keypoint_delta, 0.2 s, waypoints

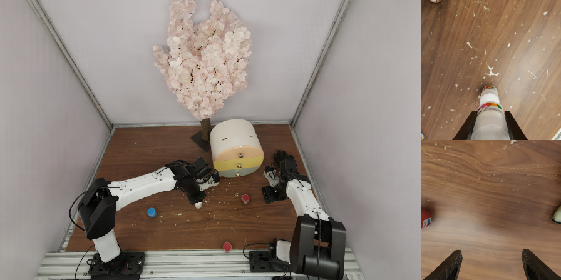R 254 830 366, -6 97 24, 97 0 24, 66. L -68 798 352, 21 97 10, 45 0 -90, 31. Camera 890, -2 77 64, 100 3 0

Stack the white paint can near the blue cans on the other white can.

R500500500500500500500500500 L495517499499499505503499497
